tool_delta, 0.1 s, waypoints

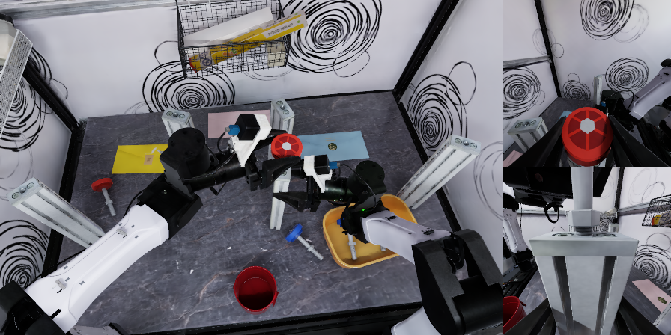R 54 630 322, -99 -3 12, 12 0 99, 61. L 57 482 318, 95 0 32, 32 1 -95, 58. Camera 865, -1 87 50, 100 1 0

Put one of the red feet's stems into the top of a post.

R497496499504499500478 L499514494464500499481
